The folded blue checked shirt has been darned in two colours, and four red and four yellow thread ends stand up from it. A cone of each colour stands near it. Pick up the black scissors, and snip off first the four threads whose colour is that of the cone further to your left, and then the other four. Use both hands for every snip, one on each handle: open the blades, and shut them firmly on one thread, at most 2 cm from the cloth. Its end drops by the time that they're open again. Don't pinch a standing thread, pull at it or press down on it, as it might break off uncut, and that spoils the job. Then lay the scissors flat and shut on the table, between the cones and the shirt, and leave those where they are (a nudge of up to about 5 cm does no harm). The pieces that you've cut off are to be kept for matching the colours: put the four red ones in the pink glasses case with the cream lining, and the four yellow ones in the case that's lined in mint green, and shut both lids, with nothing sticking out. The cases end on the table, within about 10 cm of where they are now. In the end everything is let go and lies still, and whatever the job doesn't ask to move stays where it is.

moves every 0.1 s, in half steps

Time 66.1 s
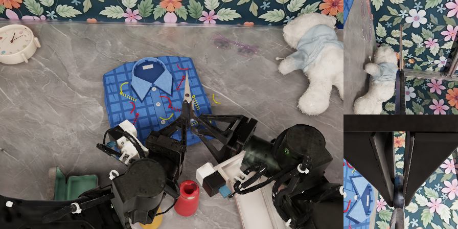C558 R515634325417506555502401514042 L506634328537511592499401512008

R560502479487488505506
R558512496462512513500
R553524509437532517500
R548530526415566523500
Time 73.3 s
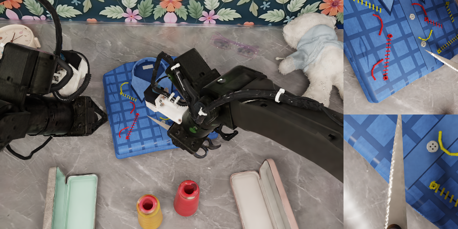C558 R505654330474595519556499583032 L466635328546577544589457483021

R466528451511386520490 L430510517484566565500
R466532456509396519490 L450508516488546545500
R470542457507404516490 L465508518492530531500
R469556470503428514490 L480514502492518519500
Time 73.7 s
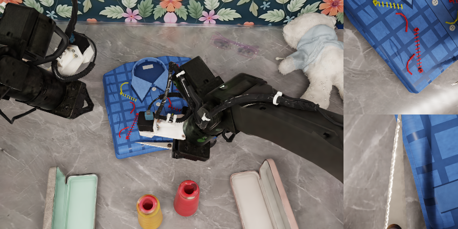C558 R502658325463592508511495599032 L458634334535588532590479462021

R473574476498448510490 L488514497492510510500
R480580479494468508490 L493514497494506504500
R486574481493482508490 L496512500495504502500
R488556482493488508490 L496510505
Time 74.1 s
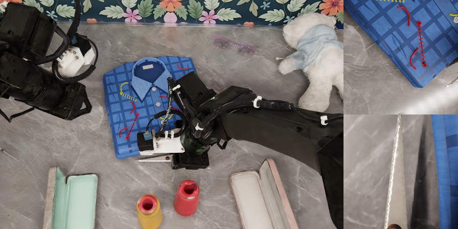C558 R501670323462593501491495599032 L457634333532590530589482458021

R491542481491492507490 L496510505
R490528483490494509490 L497510503
R490520483490496509490 L499506502
R491516481488496508490
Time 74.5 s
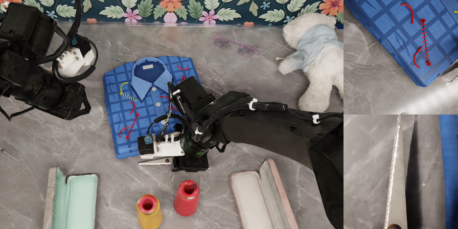C558 R501672323462592501489494599032 L456636334532591528589482458021

R491514481489496506490
R493516480487496505490
R493516480487496505490
R494512482490498504517
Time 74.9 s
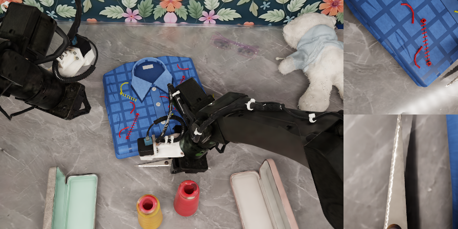C558 R501673322460592499489497599032 L456636334532591528589482458021

R495506487494498504517
R498506488495500502516
R501506492
R502504494
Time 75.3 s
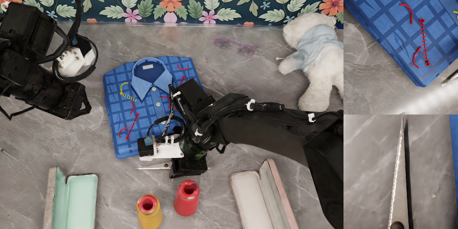C558 R500673322458591497488498599048 L457636334532590528589481458021

R502504496
R506498496497500497500
R510494496496500494500
R513476501494500493500
R513458505492500493500
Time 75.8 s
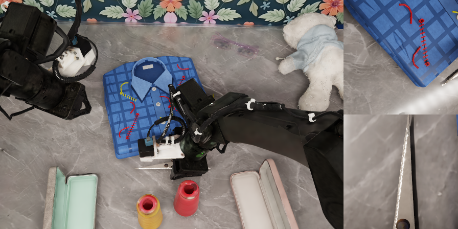C558 R500673321459591495488500599048 L457636334532590528589481458021

R506432526497508497500
R499414545503516503500
R503404551500542506500
R510398549494564508500
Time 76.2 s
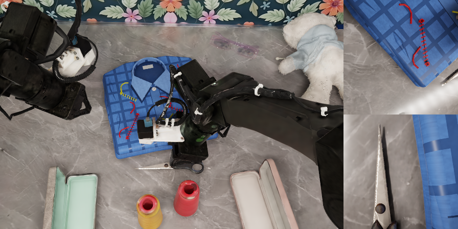C558 R501665326459591497498503600048 L457636334532590528589481458021

R517384553495590513491 L511504505501500503500
R520366562499606517491 L521510511502500505500
R525358566505614519489 L547524522502502512500
R531362567505616519494 L568536530502504516500
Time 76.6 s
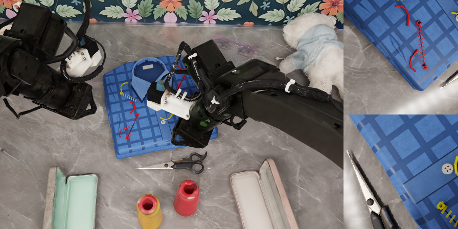C558 R504651332457589512543509590035 L461638335531592526588483456021

R534370566506616518491 L596550539502508522500
R534376564504618517494 L609558545503510525500
R535370562507616516491 L616562543502512527500
R539364557508614516494 L616564539501512529500
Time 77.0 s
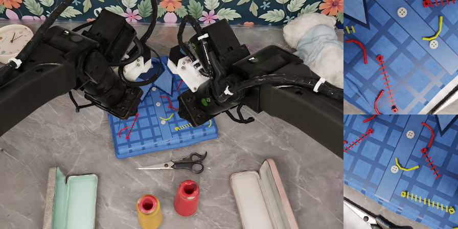C558 R509638340464588531583514555024 L481648341524595521584490447021

R534364549511598515492 L600556535501510524500
R526370541514584514495 L587550529502508522500
R519388534516560513500 L557536519501504518500
R510412528515542511500 L540524514501502513500
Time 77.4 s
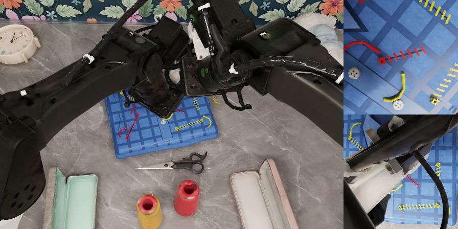C558 R511624345473585544596519522018 L497655346519596520581496441021

R506442518513524505500 L513514505502500512500
R505456515512516503500 L501510498501498509500
R507468514511512500500 L494508493501498509500
R505470513513510501500 L494508493501498509500
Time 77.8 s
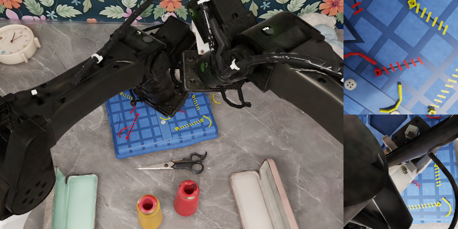C558 R511621345474585546596521517018 L499656347518596520581497441021

R505468515513508499500 L494508493501498509500
R504468517513506499500 L496508494500498506500
R503468514513504501500 L495508496500498506500
R502474512510504502500 L496506498
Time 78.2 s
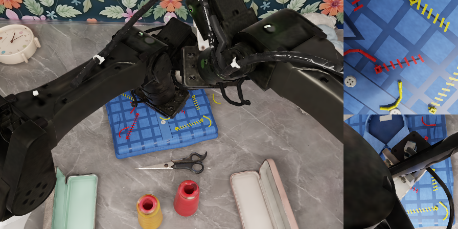C558 R512619346475584549597519516018 L499656347516596521581499441021

R502486505506502500500 L496506498
R498486504 L498504499
R497488501
R497488501
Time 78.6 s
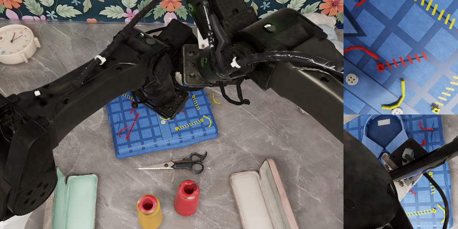C558 R512618347476583551597519515018 L498657346514597520581500442021

R498492499
R498494499
R501494498
R501494498
R501494498
R501496498
R501496498
R501496498
hold
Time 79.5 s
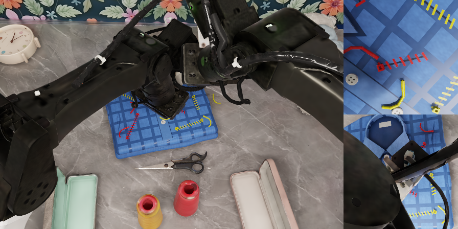C558 R512617347476582551597519515018 L498657346514597520581500442021

hold
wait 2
R504502502 L507506505501502498500
R508502501 L509512510
R517502501500496500500 L514524514503502497500
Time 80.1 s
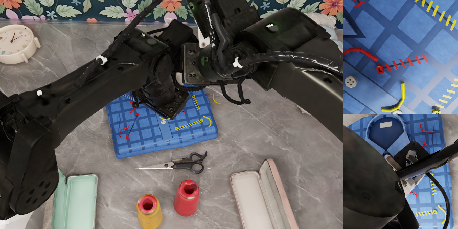C558 R512617347475582552597519515018 L498658347514597520581500442021

R525502497501494498500 L516534519506502496500
R538506498500494496500 L513542516504502495500
R543512496498492495500 L510550508
R544518494498492495500 L502548501497502501500
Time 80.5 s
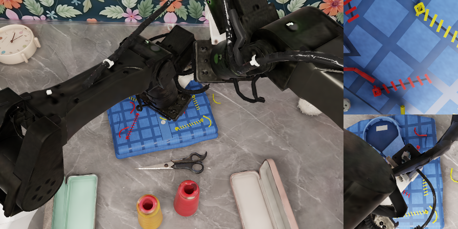C558 R517615347475581553597519517018 L500663349515596522581500442021

R544520492496492494500 L498540495
R542518491496492494500 L497524497
R542516493498492495500 L497516497
R541518495498492495500 L499508497
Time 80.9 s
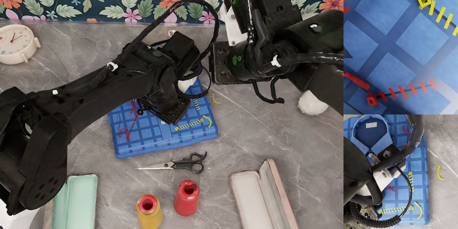C558 R524615347475581553597518519018 L500666349515597521581500442021

R541520495498492495500 L499508497
R532522507499492493500 L499508497
R524526514499490493500 L499508497
R512534524499490493500 L499508497500500500495
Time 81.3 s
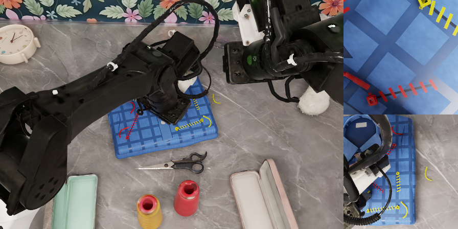C558 R529615348476581554597515520018 L500666349515597521581500442021

R506544533499490493500 L499508497500500500495
R499556539497490492500 L498504495498502499495
R495568543495490491500 L495498491497502501495
R495574543493490491500 L495484491497498501495
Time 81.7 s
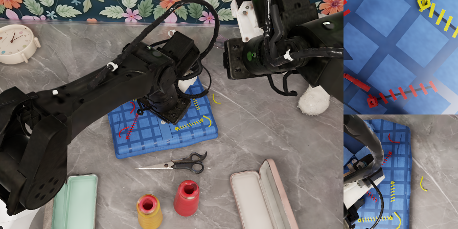C558 R529618353475580555596513525018 L500666349515597521581500442013

R495570543493490491500 L492468493499496502495
R497566544495492491500 L473458476501482503495
R496562546494492493500 L456450460502468505495
R496556548496492494500 L421450424505450509495
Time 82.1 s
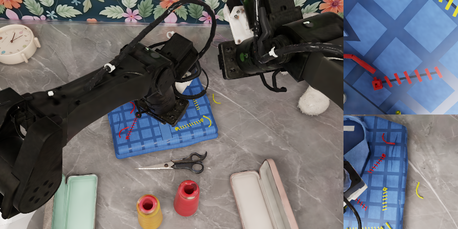C558 R529625358477581553596509528018 L497665345511597521586501448002

R495552550498492495500 L391452392504436512500
R485554552499490493500 L376464376505430515500
R476560553499490493500 L374468379507426514500
R464570557499490493500 L375482377509426515500
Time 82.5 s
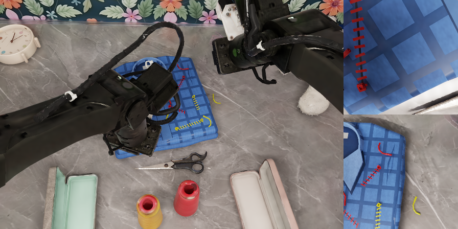C558 R527630366477581554595507531018 L479662323496598519597509476000

R455582557497490490500 L372494374507428516500
R448588559497490490500 L385504384507438516500
R440592557498488488500 L394508394505446515500
R440594556496488488505 L419508424504462512500
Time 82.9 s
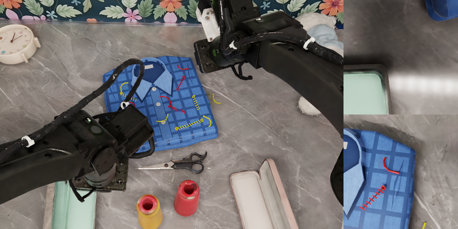C558 R518639374476582552593505536019 L463664305484597516599516503000

R442594556496490488505 L438504445504476510500
R448588552496492488500 L461498473505486509500
R456586545496492488500 L474494485504492506500
R470574531496494490500 L479490494504494506500
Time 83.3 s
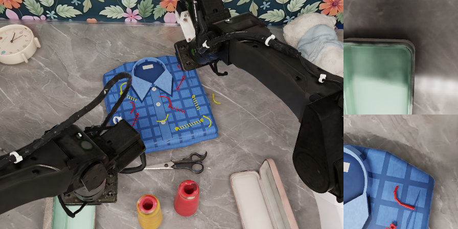C558 R510647382476582552592502540023 L460665300481597515598518509000

R481564520495496491500 L481490494504496506500
R493554508494498493500 L481490494504496506500
R497546503494498493500 L481490494502498505500
R498544499494498493500 L481492494
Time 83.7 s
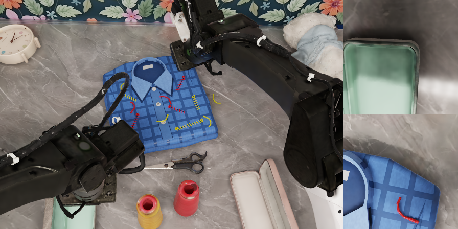C558 R508650385476582553591501541023 L459664300480597517598518511000

R500544500494498493500 L485496494
R500544500494498493500 L491498496
R500544500494498493500 L496500498
R500540500493500495500
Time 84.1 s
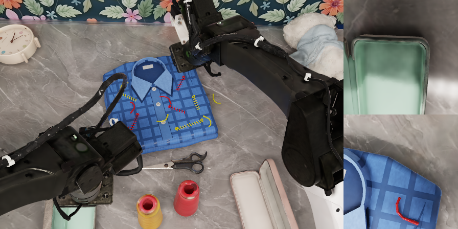C558 R508651385476582552591500541023 L457664299478596516597520511000

R499528497495500496500
R501510498
R500496500
R500494500
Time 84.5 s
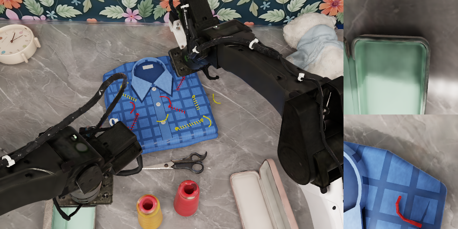C558 R507655385478584550591499542023 L457664299478596516597520511000

R500494500
R501500498
R503500497
R503502497
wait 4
R498506504
R495512511
R491524522
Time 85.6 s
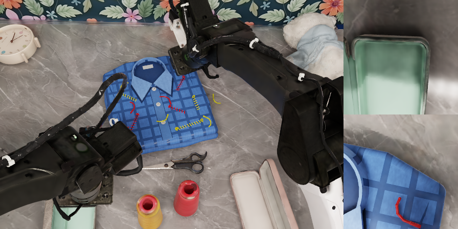C558 R507655386478583551591499542023 L457664299478596516597520511000

R486540533
R490556530
R493562523498500499500
R499550513
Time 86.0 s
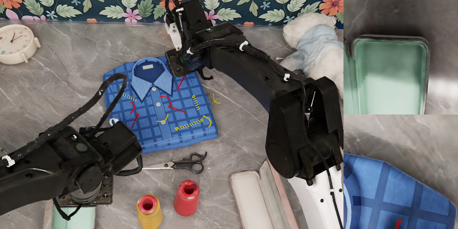C558 R505662389478584549591499542023 L457664299478596516597520511000

R501534509502500501500
R501520509
R501516507
R503516503
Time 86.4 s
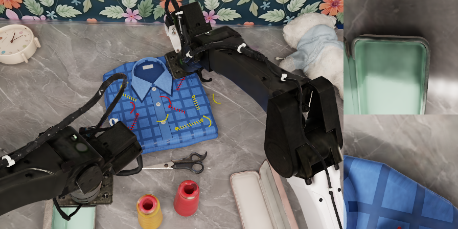C558 R505664389478584550591499542023 L457664299478596516597520511000

R501516503
R501516503
R502516501
R503514499498500499495
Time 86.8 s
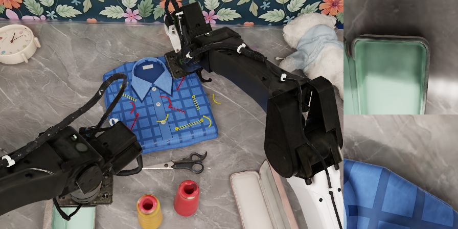C558 R505664390477583551591499542022 L457664299478596516597520511000

R503514497496500498495
R502514496496500498495
R502514494496500498495
R502514494496500498495
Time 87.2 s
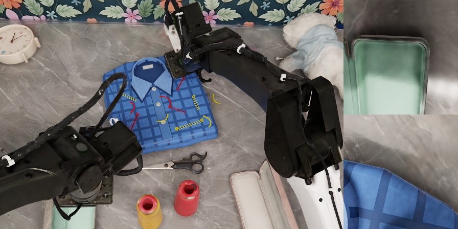C558 R504664390477582551591500542014 L457664299478596516597520511000

R504514495496500498495
R504514495497500497495
R504514495495502496495
R506514496495502496495
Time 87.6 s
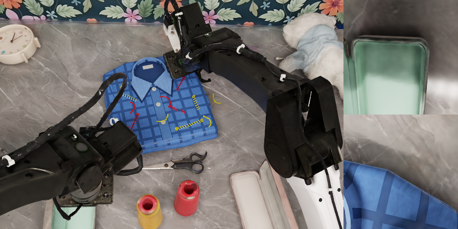C558 R504664390476582551591500543003 L457664299478596517597520511000

R506512496495502496495
R510512497
R510514496
R510512496
R511510494495502496508
R512506492493502495500
R513494488492502494500
R515480485492502494500
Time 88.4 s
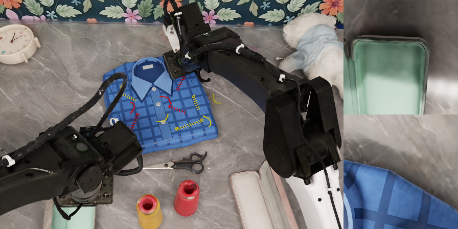C558 R504664390476583551590500543002 L457664299478596517597520511000

R513456488495502496500 L497494501
R509432493498504499500 L497486503
R518422477500510500500 L501478524498512499506
R524414462502518501500 L501470544496522498506
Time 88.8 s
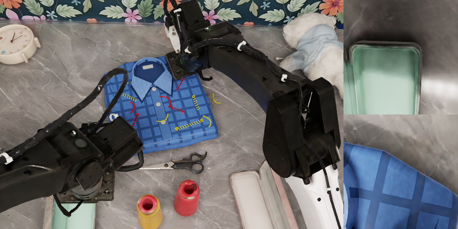C558 R507663387481587546591498541002 L459662302480596518598518508001

R543416422501528498500 L512468583498532495507
R559410388500536496500 L520474605499538491506
R567418352496540494500 L537482621498540488506
R560420347498542495500 L552490627499540487505
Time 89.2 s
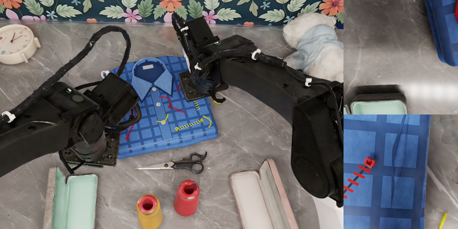C558 R519663365497593537596492527002 L462657320488597520599514495005

R557418350502542496500 L582494622500542485506
R560420354503544497500 L602498611502542486505
R563432353503546499500 L619498590502540484506
R563444353501546498500 L627500576500536485500
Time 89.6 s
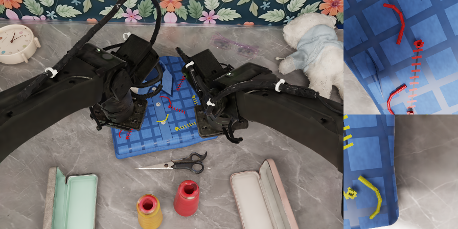C558 R529660338512595529598485510002 L477657339499597523597506477013

R559464356501544498500 L623500553499532487500
R556482359501544498500 L617500535500530489500
R550496372501538498500 L582502516499522493500
R544500388501532498500 L556502510500514496500
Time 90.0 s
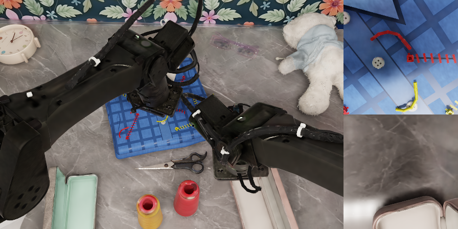C558 R539663313523596518597478495002 L495656347509596525593501463013

R528494425506522500500 L527504502499508497500
R517486453509514504500 L513506499
R503476482512508507500 L503506497
R496470498514506508500 L503506499
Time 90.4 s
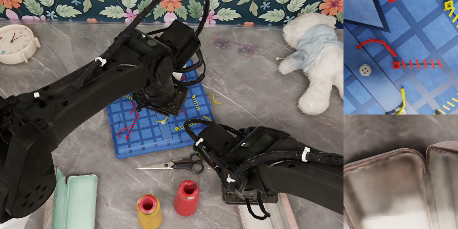C558 R544666304527595514596474490002 L497656347510596525592500462013

R493468508513504510500 L503506499
R492468510513504510500 L503506499
R492468510513502510500 L503506499
R492468510513502510500
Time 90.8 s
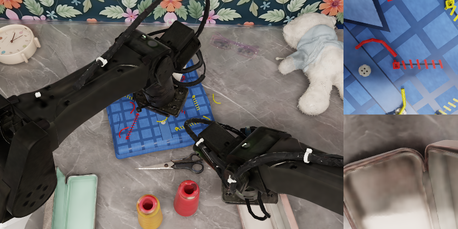C558 R543666304527595515596475489002 L497657347510597524592501461013

R493472508512502507500
R495482507507502503500
R497492503
R498496504
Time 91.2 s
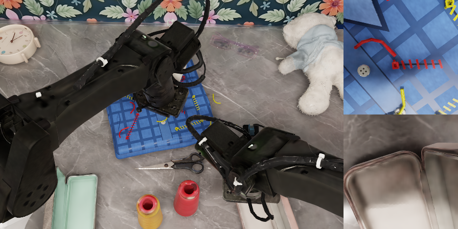C558 R543663304524595519597478487002 L497657347510597524592500461013

R497496503
R496496505
R496496505
R497498503
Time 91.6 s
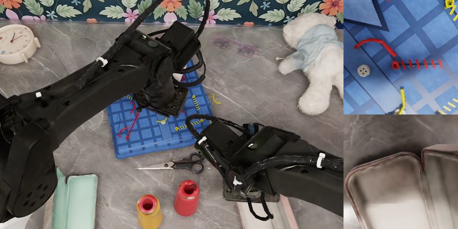C558 R543662305524595519597478486002 L497657347510597524592500461013

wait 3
L504506506
L507514514503500499500
L508528516
L508540516
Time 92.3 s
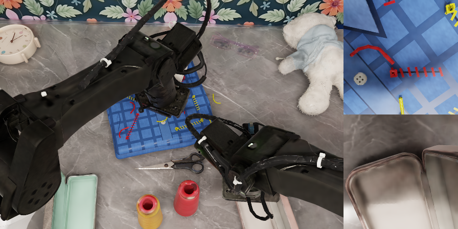C558 R543662305524595519597478486002 L498659348510597524592500461013

L504538510
L499538502497500501500
L497528497
L497520497
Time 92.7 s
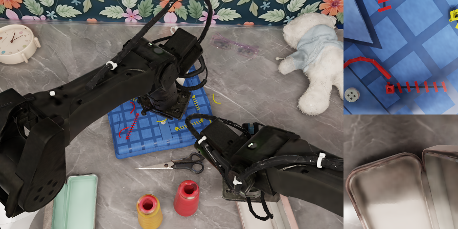C558 R543662305524595519597478486002 L499663349510596524592500461013

L497514497
L497508497
R498506504501498503500 L497508497
R498510510 L497508497
R496520516503498503500 L496522494
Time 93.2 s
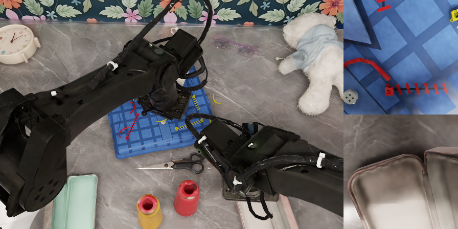C558 R542662305524595520597479487002 L499664349510597524592500461013

R497532518 L495534491
R502540516 L497526492
R507542514 L501512498
R510534508500500500500 L499512497
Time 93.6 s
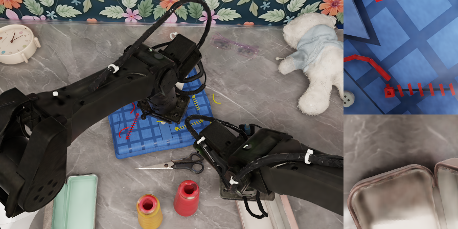C558 R542667307524595520597479487002 L498666349509597524592501461013

R508526506498500499500 L499512497
R507518503 L499512497
R506514500 L501512498
R506510500500500500514 L499512497500500500495
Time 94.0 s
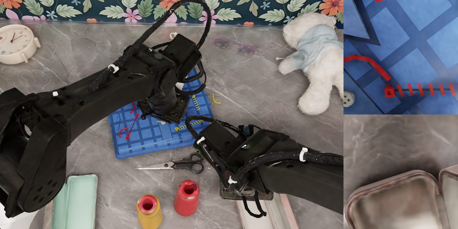C558 R542669308524595520597479487002 L498666349510597524592501461013

R507510499500500500513 L499512497500500500495
R507510499498500499508 L499512497500500500495
R507508499 L498512495497500501495
R506506500 L498512495497500501495
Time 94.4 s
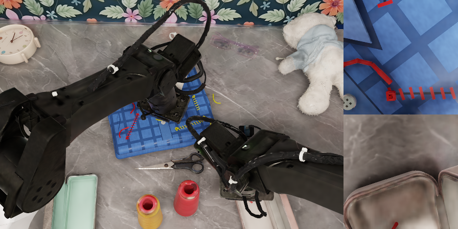C558 R543669308524595519597478487014 L499666349510596525592501461002

R504504500 L499512493
R501504498 L499512493
L499512493
R501492492498498499500 L497508490495500502508
R502484486495498496500 L494504489495500502500
